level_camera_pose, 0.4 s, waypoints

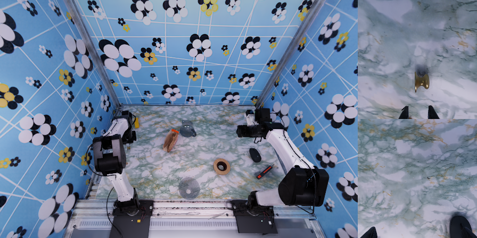R 384 717 476, -3 86 51, 100 2 3, 81. L -327 820 460, -24 97 1, 93 22 29, 19. Camera 895, 0 78 62, 100 0 0
R596679369497586551600502503081 L418705365476597501593522529019

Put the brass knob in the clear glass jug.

R603680364500591542600500498080 L418705364476597500593523529019
